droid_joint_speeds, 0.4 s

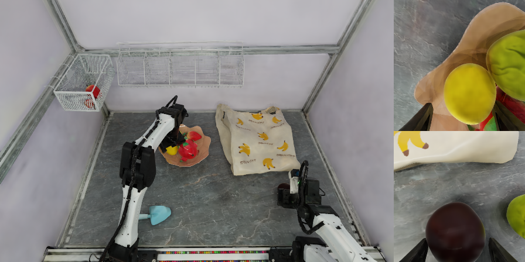R joints -5 51 16 -18 0 0, 232 -324 35, 59 -5 -81, -8 -100 0, 74. L joints -19 134 122 -75 -11 -52, 454 182 73, 10 16 -98, 55 -83 -8, 71. Camera -112 57 891, 63 0 -78, -1 -100 -1

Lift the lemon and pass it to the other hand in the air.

[0.33, -0.55, 0.42, -0.65, -0.23, 0.48, 0.05, 0.00, 0.02, -0.09, 0.12, 0.00, 0.01, 0.27]
